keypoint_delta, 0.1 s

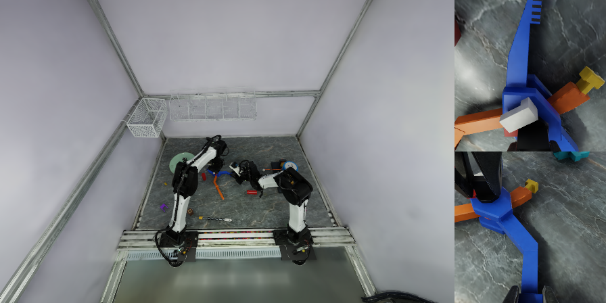R 22 853 482, -75 50 44, 51 1 86, 18. L -77 829 491, 1 100 -1, 45 0 89, 19. Camera 889, -1 78 62, 100 1 0

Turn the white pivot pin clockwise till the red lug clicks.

R500501500510500516492500485 L497513500490501473500499511
